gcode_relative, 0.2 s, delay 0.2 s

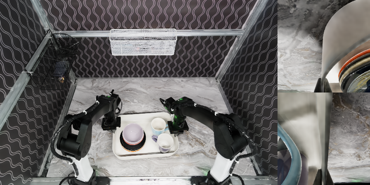R 244 -152 65, -19 -3 -98, 8 -100 1, 5. L 268 206 64, -19 -3 -98, 6 -100 2, 3. Camera -107 57 894, 62 0 -78, 0 -100 0

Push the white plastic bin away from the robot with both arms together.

T1 G91 G1 X13.4 Y-4.1 Z0.0 A0.0 B0.0 C0.0 S0.0
T2 G91 G1 X13.8 Y-4.3 Z0.0 A0.0 B0.0 C0.0 S0.0
